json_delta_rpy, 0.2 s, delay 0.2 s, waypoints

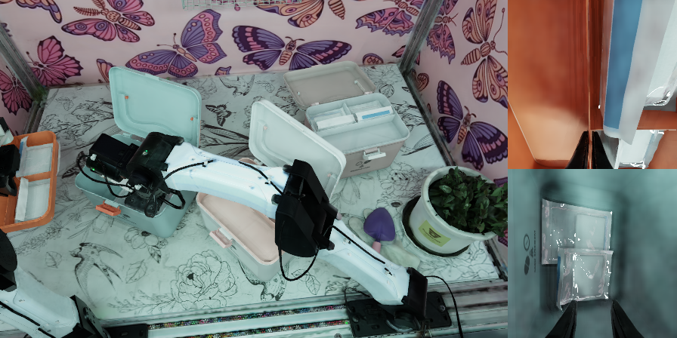R 286 187 105, 39 20 -90, 86 -43 28, 30. L 260 429 196, -1 0 -100, 14 -99 0, 2. Camera -128 5 782, 55 -6 -83, -10 -99 0

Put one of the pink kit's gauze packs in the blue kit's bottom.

{"right": {"position": {"x": 16.1, "y": -60.1, "z": 96.5}, "rotation": {"roll": 0.8, "pitch": -0.6, "yaw": 4.5}}, "left": {"position": {"x": 0.0, "y": -0.2, "z": 0.0}, "rotation": {"roll": 0.2, "pitch": 0.1, "yaw": 0.8}, "grip": 0.00}}
